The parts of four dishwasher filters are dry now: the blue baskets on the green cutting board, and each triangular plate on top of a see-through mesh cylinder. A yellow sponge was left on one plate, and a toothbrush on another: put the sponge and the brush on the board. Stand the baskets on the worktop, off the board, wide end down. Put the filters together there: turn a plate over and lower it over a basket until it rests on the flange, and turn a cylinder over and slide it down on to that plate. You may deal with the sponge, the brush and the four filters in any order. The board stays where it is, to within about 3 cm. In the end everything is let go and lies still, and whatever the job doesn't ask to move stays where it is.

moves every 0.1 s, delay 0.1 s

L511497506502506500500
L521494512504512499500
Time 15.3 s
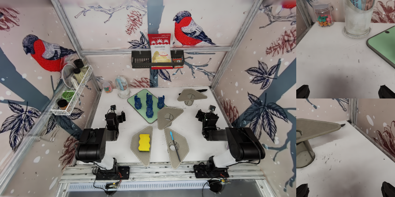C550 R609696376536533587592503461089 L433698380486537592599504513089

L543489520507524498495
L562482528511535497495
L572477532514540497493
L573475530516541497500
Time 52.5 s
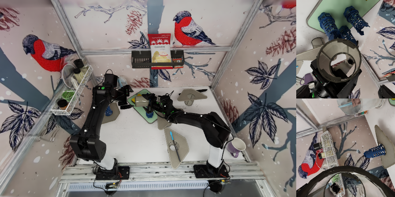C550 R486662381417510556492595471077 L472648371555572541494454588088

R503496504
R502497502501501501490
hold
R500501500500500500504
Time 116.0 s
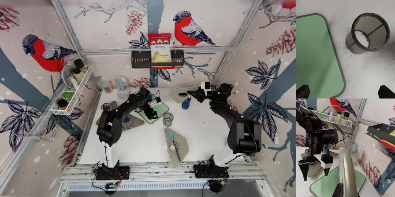C550 R560639380403499524522458588005 L511694371559580506526488404088

R514516517576502480496 L543503494514534484500
R519529519571507480496 L529500493510523488500
R522538522567512480496 L519497494507515491500
R529548524556520479496 L511495494504509493500
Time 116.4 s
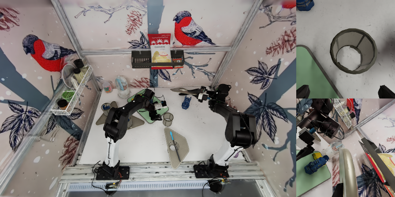C550 R564650386404500528510407534005 L520696371567574499501498400088

R535557527547527479496 L508495495502506495500
R535558524531529481496 L507496494501505496500
R533556520519528483496 L506497494500504496500
R525544514510521488496 L505497495500503497500
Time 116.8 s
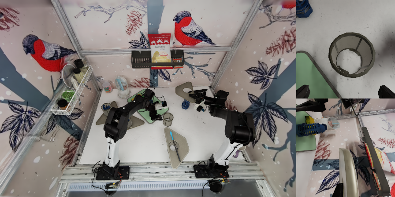C550 R571666390412502548500400506005 L521695371569572498498499400088

R518534511506515492496 L504498496500502498500
R513525509502510496496 L502500497
R510519506500506498496 L500501498
R508510503501504499496 L499501498
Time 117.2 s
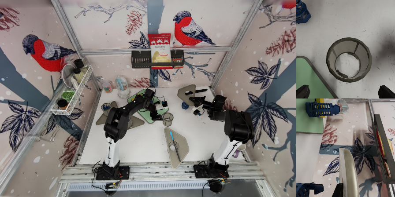C550 R574676393418506557495400504005 L523694370571571497496500400088

R507504501501503499496 L498502499
R506501500501503499496 L498502499
R506500500
R506500499
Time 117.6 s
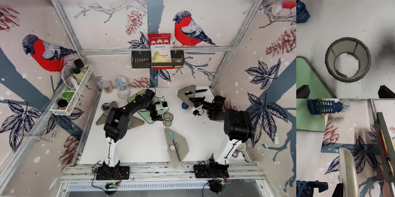C550 R575677394419507558495400504005 L523695370571571496496499400088

R506500499
R505500499
R503499499
R501497499
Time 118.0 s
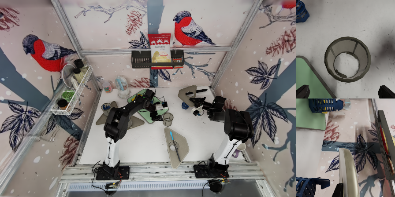C550 R576678394420507559495400504005 L522695370570571496496499400088

R500497499
R500496499
R500496499
R500496499
R500496499
R500497500
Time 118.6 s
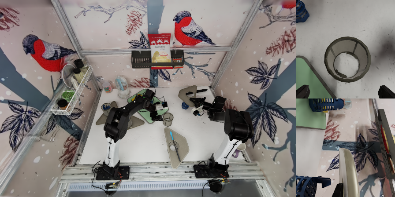C550 R576678394420507560494400504005 L522695370570571496496499400088

R500498500
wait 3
R493499498500499501496
R487499496500498502496
R487511497
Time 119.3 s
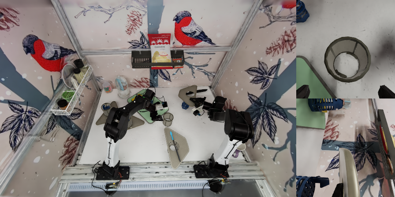C550 R576677393420507560495400504005 L522695370570571496496499400088

R490522499
R493533501
R496545502
R496549501
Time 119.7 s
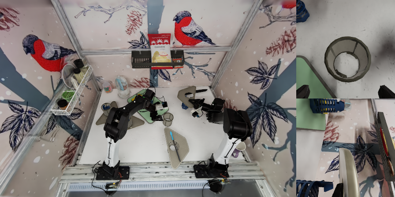C550 R574684393420506559495400503005 L522695370570571496496499400088

R496545500
R499541502502500499496
R502539504504501498496
R502538503502501499496
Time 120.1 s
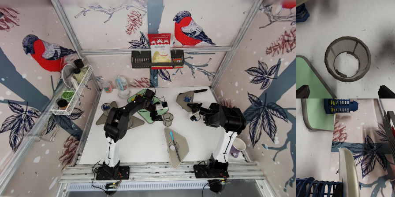C550 R574698393420506559495400504005 L522695370570571496496499400088

R500536501
R499527501
R499521501501500499496
R500513502
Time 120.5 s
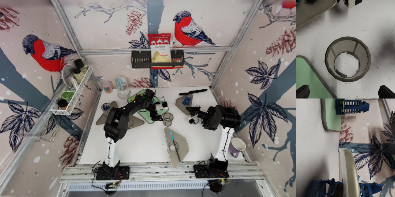C550 R574705392420507559495400504005 L522695370570571497496499400088

R500509503
R500509503
R500510502
R500510502
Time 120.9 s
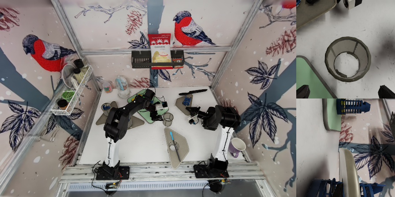C550 R574705392420507559494400503005 L522695370570571497496499400088

R500510502
R499509501
R499505501
hold
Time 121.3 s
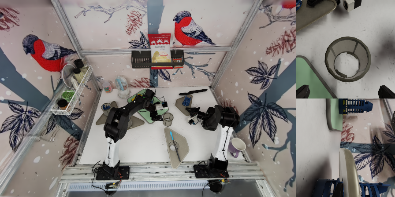C550 R574707393420507559494400504005 L522695370570571497496499400088

hold
hold
hold
hold
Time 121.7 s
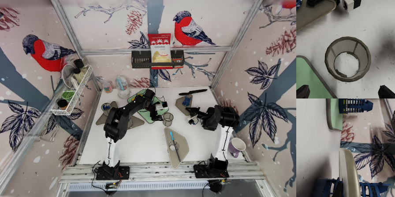C550 R574707393420507559494400503005 L522695370570571497496499400088

R500501499500500501540 L507505500500501500500
R500501499500500501540 L514510501500502500500
R500501500499500501529 L525521500500504500500
L535532499500506500500
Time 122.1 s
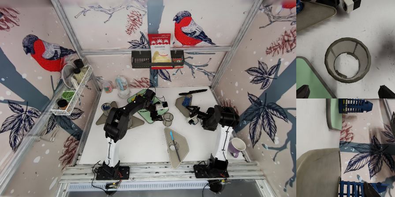C550 R574707393420506559494400501044 L524695369571571496494501400088

R500502499 L538541498499506501500
R500502499 L535544498498506501500
R506500495498502501500 L526532500499505500500
R511498491498504500500 L519520503500504499500
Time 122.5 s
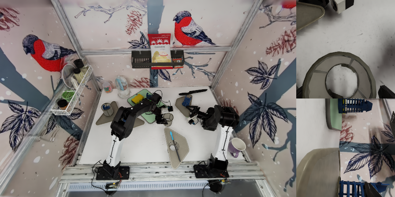C550 R575707393420506559494400502045 L534706366569571490487499401088

R523494489500507500500 L512511503
R534487491502509499500 L509508503
R538485493503510499500 L508510502
R537485493503510499500 L507510501
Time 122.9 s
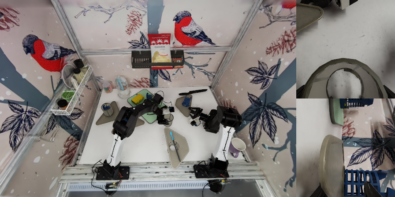C550 R585708390426507567495400506045 L535706367570571490486500401088

R522483493498505503500 L507510501
R510481494492500507500 L505510499
R496470498480496515500 L503507498499501500482
R487464499470494522500 L502502499500501500482
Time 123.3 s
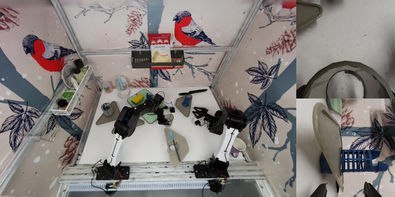C550 R589705389428508569501401512045 L537709367569571489485499401081

R483459498457495529509 L502498500501500499489
R481460496447496535509 L501498500501500499494
R479463492438499539515 L500499500500500499494
R479465489433501541510 L500499499500500500494
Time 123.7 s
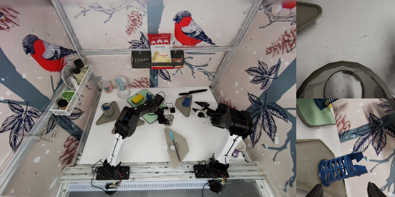C550 R586689391424513564526417548058 L537709368570571490485500401077

R480470488430505541514 L498484496499500500504
R481472488429507539508 L496469494
R481475487428509538512 L496460497499495501500
R482476486428511536508 L498452502499491501500
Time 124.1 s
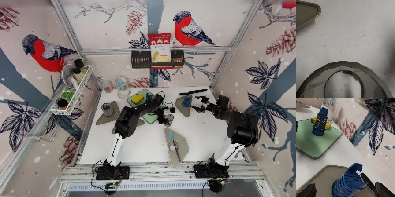C550 R581678391420523556553483583076 L537706367569572488486497401077

R481477483428513535511 L502450510495475500500
R481476481429514533507 L504455516491461501500
R482474479429516531507 L505456520484447498500
R482472477430518529500 L505456523480438494500
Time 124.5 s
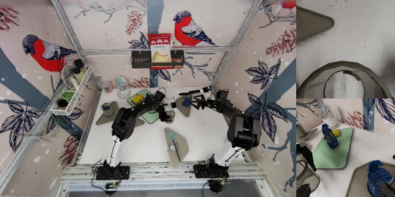C550 R577673390419531549558546567086 L539695368570571500511490401077

R483471475430520527500 L505454525477434486500
R482471472430521525500 L504450528477432480500
R483472471430523523500 L503447528476432473500
R484473470430525521500 L503444529476432467500
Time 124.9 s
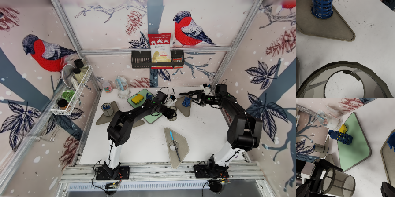C550 R573666386419541541549587510088 L542686372569568525560465428077

R485478471431526519500 L501443527476435459500
R486481472431527517500 L499441525476436454500
R486482473438525514500 L496441523477441449500
R487483475443524512500 L495439522478445445500
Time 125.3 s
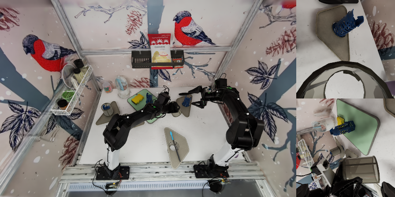C550 R569658380420550533528580447088 L545677375568555549569430482077

R489485477454520509500 L494451520480452448500
R491485480463517507500 L494462520481457451500
R494488486476512505500 L494464517486466457500
R496491491485508503500 L494462515490472462500
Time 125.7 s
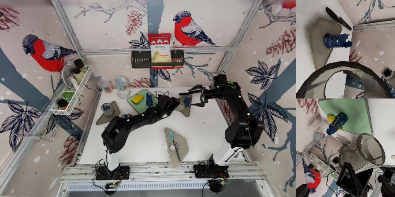C550 R566653376422555528510556417088 L546670378565540565534408522077

R497495493491504501500 L494465512495479470500
R498496495496501501500 L494469509498485478500
R497496495 L493477507500489485500
R497498496 L492483506501491490500
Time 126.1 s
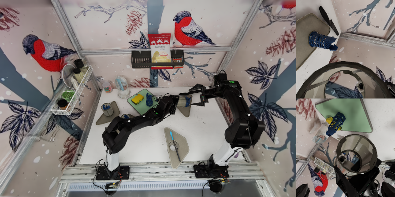C550 R566652376422556528505550414088 L547664379564530571511405531077

R497498496 L491485505502493493500
R497497496 L491487505502494495500
R498498496 L491488504502494496500
R498497497 L491488504502494497500
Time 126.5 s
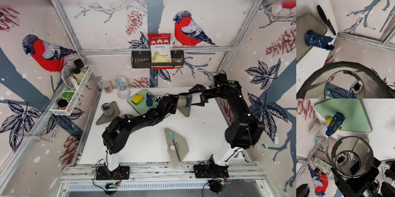C550 R566652375422557527505549413088 L547663380563529572507405532077

R498497498 L492489504502495497500
R499497499 L494488502503496498500
R499498499 L496489501502498498500
L498492500
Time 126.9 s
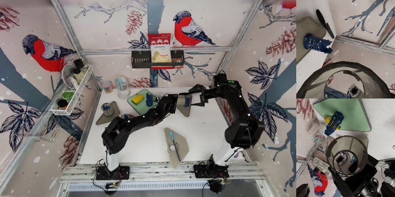C550 R566652375422557527506549413088 L545661381561527575504405530077

L500496500
hold
L501502500
L501502500
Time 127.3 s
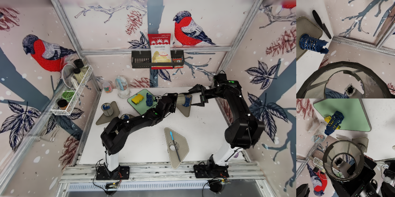C550 R565652375422556526506550413088 L545660381561525575503405530077

L501502500
L501502500
L501502500
L501502500
L501502500
hold
L501502500
hold
R496504503
R493507506501501500500
R484511510503501500500
R477512515504502500500
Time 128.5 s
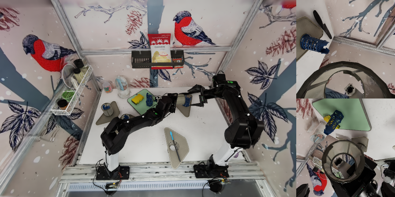C550 R563654375421556525507549413088 L545660381560526575504405530077

R473512516504503500500
R472514518504503499500
R477516518503504499500
R480516520502504499500
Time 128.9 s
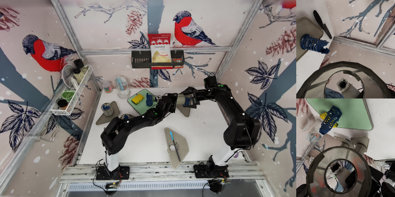C550 R553660377420555524508549413088 L545661381560526575504405530077

R487512516501504498500
R491510513500503498500
R497509511499503498500
R500510510498504498500
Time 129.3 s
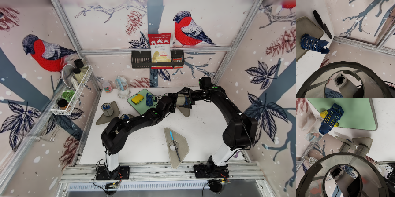C550 R548660378420554525508550414088 L545660381560526575504405530077

R502510510498503498500
R502510509499503498500
R501510509499503498500
R502510509499503498500
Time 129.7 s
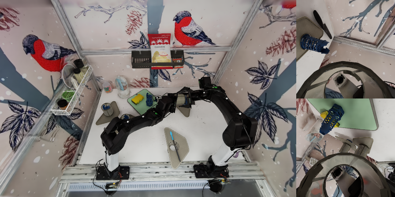C550 R548661379420554525507550414088 L545660381560526575504405530077

R501510507499502498482
R501508504499501499482
R500505502499500499489
R501503501500500499493
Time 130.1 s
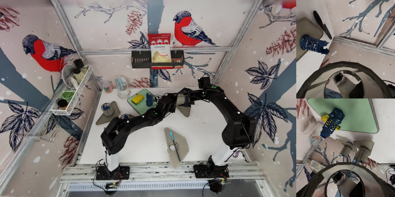C550 R549663380421555526506549413077 L545660381560526576504405530077

R501502501500500499494
R501501501500500499494
R501501501500500499504 L501499499501500500514
L501499499501500500513
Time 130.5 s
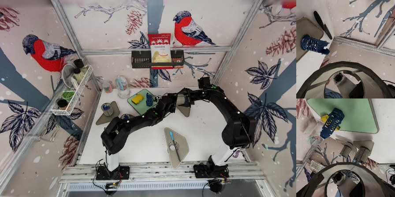C550 R549664381421556526506549413077 L545660381560526576503405530084

R500500500500500500490 L500499499501500500509
R499496499
R499496499501500501504
R500496499
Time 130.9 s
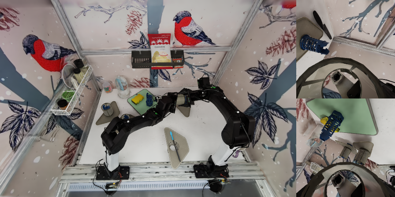C550 R549664381422557526506548413077 L545660381560526576504405530088

R500496499 L495496492
R499496499 L490494486500500499500
R499496499 L479494474499500500500
R499496499 L469492466498499501500
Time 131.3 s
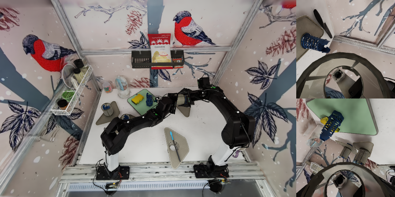C550 R549664381422557526506548413077 L544661378561526575505405530088

R503492504508498496500 L466489472499498503500
R506488509515496492500 L467490482501497505500
R515489518526493481500 L464496505503496513500
R523490525535491472500 L459503522504495520500
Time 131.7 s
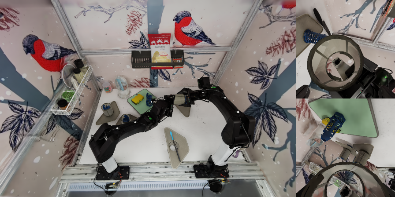C550 R551662384426559531514559421077 L536655371561524576507404526088

R532494531541488460500 L450523538506498539500
R539498535544485451500 L443536547509503555500
R543495539544482444500 L445544543510512566493
R544495540541481440500 L448558537509519574493
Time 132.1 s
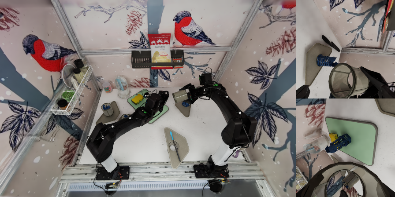C550 R561660393449570550552571453077 L520659387546538580549414513084

R544496541536480438500 L450565529505526575494
R543498542531480437500 L450563526503530573500
R540498540525481441500 L451557523501531565500
R537496537521483444500 L453552521500530558500
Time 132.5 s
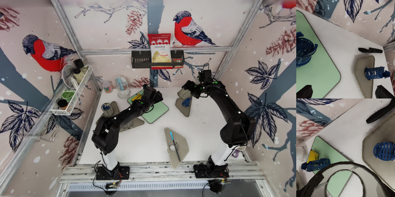C550 R571660403478574563590540485077 L506674398532559574592461491081

R531494531516486453500 L459545517498525547500
R525492527514489460500 L465537515498521538500
R519501521509493472500 L475525508497514525500
R514510515506497482500 L483516502497509516500
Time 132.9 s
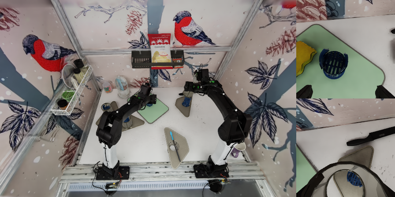C550 R577659408494572569600509499077 L498682403524567570596493474081

R510517510503500489500 L489510498497505509500
R507523506500501493500 L492508498497502506500
R504513506501501496500 L491508498496500504500
R502504507502500497500 L491508498496499503500
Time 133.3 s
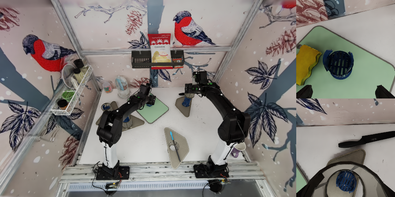C550 R579665409499572569600502499077 L497683403524568570595499469081

R502501507502500498500 L492508498496499502500
R502501506 L492507499496499502500
R502502506 L494506499497499501500
R502502506 L496504500
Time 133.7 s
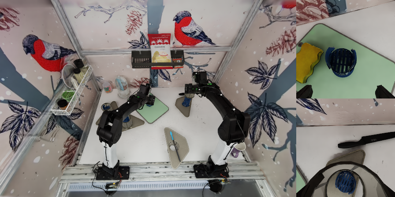C550 R579664409499572570600501500077 L495684403522570568595500469081

R502502505 L499502499
R501502504
R501501502
hold
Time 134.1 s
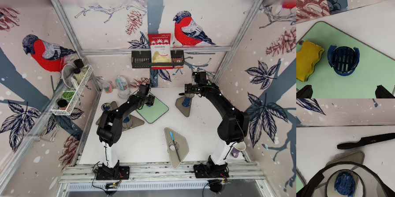C550 R579665410500571570600500500077 L495685403522571567595500469081

R501498501
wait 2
R500499500502500500500
R499500501504500501500
R499510501505500501500 L503502508502500499500
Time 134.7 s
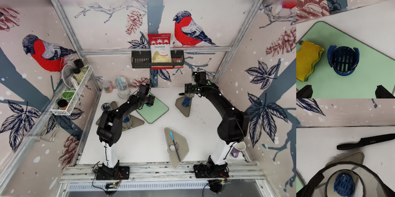C550 R579665411500570571600500500077 L495685403522571567595500469081

R499520500504500501500 L506504516503499498500
R499527500503500500500 L509515527503499498500
R499527502503500501500 L510522534503499499500
R499530503503500501500 L509526533502499499500
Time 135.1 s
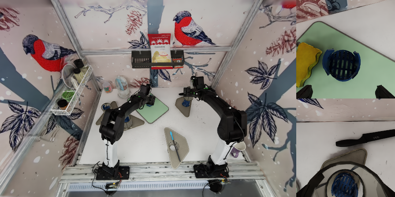C550 R579677410501571570600500500077 L497691409522571567595500470081

R499536503502500500500 L507526529501498500500
R499539502 L505516522
R500540502500500500500 L505506518
R500530501 L503497512503499498500
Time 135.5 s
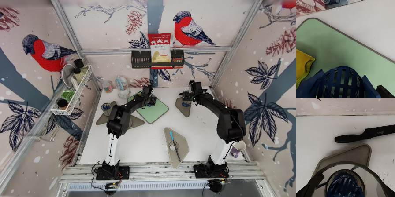C550 R579689410501572570600499500077 L499701415520573565595500470081

R500519501502500501500 L502493510503499498500
R500510500503500501500 L501492507
R500508499 L501494506
R500506499 L500496504501500499460
